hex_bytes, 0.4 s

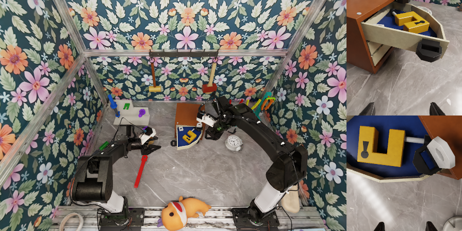R 179 705 456, -32 93 16, 59 6 80, 39. L -91 763 442, 89 37 28, 31 -3 -95, 55. Camera 889, 0 77 64, 100 1 0

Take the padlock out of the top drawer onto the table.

9E15FE89C7717858649316E76D56528B3604721738
